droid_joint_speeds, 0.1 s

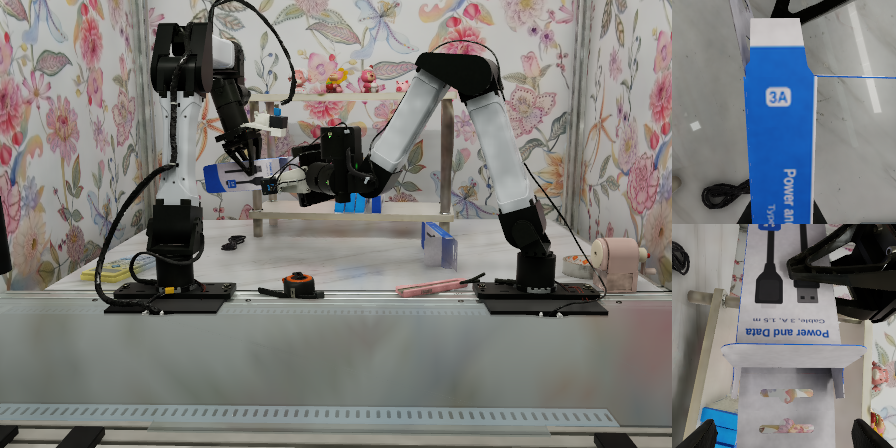R joints 70 110 50 58 40 -96, 271 117 187, 87 50 -2, -4 12 99, 76. L joints -5 103 99 -89 19 103, 310 220 189, -8 -32 -95, -95 30 -2, 21. Camera -1071 -17 333, 98 4 -19, 4 -100 -1

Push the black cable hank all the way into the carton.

[0.01, 0.02, 0.01, -0.02, 0.08, -0.01, 0.06, -0.16, 0.03, 0.03, -0.03, 0.03, -0.22, 0.78]
